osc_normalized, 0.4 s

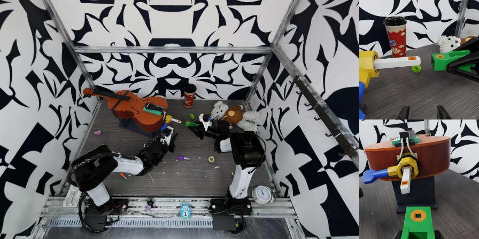R 393 -116 155, 40 92 -3, 91 -40 -10, 24. L 328 -17 166, 87 -49 -11, -49 -87 -2, 24. Camera -137 -39 897, 61 -1 -79, 0 -100 1

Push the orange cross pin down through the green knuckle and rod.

[-0.004, 0.072, 0.001, -0.011, -0.037, 0.030, 1.00, 0.000, 0.000, 0.000, 0.000, 0.000, 0.000, 0.46]
